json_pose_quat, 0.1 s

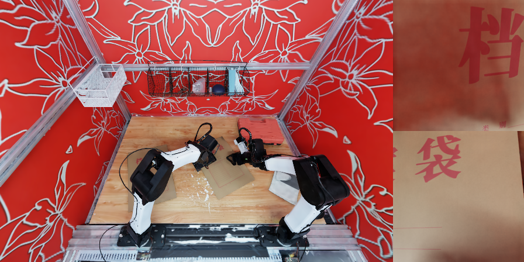R 387 -150 25, 49 51 -71, 44 -85 -30, 75. L 342 16 25, 26 -18 -95, 43 -86 28, 77. Camera -59 63 787, 65 1 -76, 0 -100 -1
{"right": {"position": [0.387, -0.150, 0.025], "rotation": [0.222, -0.909, -0.166, -0.311], "gripper": 0.075}, "left": {"position": [0.342, 0.016, 0.025], "rotation": [0.122, 0.958, 0.238, 0.105], "gripper": 0.077}}

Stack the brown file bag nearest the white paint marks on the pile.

{"right": {"position": [0.376, -0.135, 0.062], "rotation": [0.244, -0.903, -0.172, -0.309], "gripper": 0.076}, "left": {"position": [0.347, 0.004, 0.065], "rotation": [0.149, 0.956, 0.232, 0.104], "gripper": 0.076}}
